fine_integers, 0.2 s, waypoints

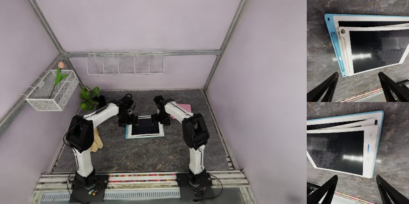R 339 -107 69, -2 22 -98, 1 -98 -22, 87. L 335 88 71, -2 -23 -97, 0 -97 23, 90. Camera -112 -61 874, 64 -1 -77, -2 -100 0
33878,-10651,6938,-29202,-248,242,8732,33484,8768,7118,29084,38,-232,8973

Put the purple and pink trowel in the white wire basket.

34192,-10879,6973,-29230,-152,152,8678,33505,8808,7108,29109,40,-214,8970
